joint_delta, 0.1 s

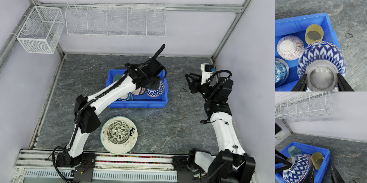R joints -11 67 44 8 -42 5, 374 -265 279, 84 51 -18, 46 -85 -26, 28. L joints -50 123 124 -57 -11 -35, 372 -87 206, 47 -29 -84, -26 -95 18, 47. Camera -104 -15 930, 50 1 -86, 3 -100 1

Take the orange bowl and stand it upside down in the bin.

R513501513499520509501 L491521519469470507456
